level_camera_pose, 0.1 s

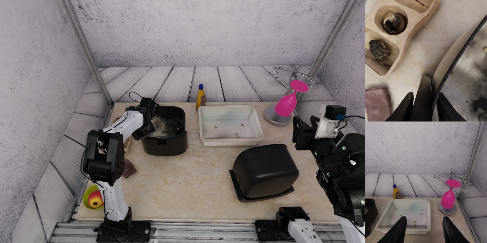R 355 460 392, -1 9 100, 100 1 1, 46. L -223 769 583, -25 92 32, 85 5 52, 28. Camera 880, -2 76 65, 100 3 0
R589615348499509600600501501046 L444692396475592532585505552028

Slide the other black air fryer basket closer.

R589615348499509600600501501047 L443690393484590540596504529000
